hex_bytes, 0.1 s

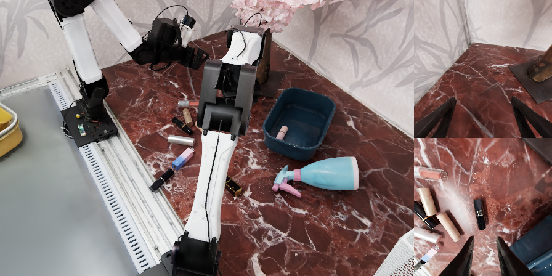R 85 663 765, -7 99 15, 98 4 18, 40. L -41 648 1037, 58 40 71, 77 3 -64, 93. Camera 738, 0 72 70, 100 0 0

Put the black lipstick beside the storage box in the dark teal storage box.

8047FA82F8058017D38F5800800800800800800000
